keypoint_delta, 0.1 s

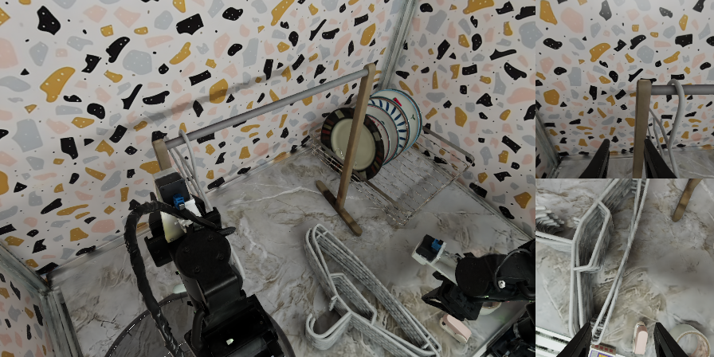R 334 676 287, -36 87 32, 60 -4 80, 55. L -149 433 325, -50 -1 86, 86 1 50, 31. Camera 870, 1 77 64, 100 -1 0

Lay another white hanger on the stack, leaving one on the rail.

R500497500493498493498501500 L502501493506506503497507500
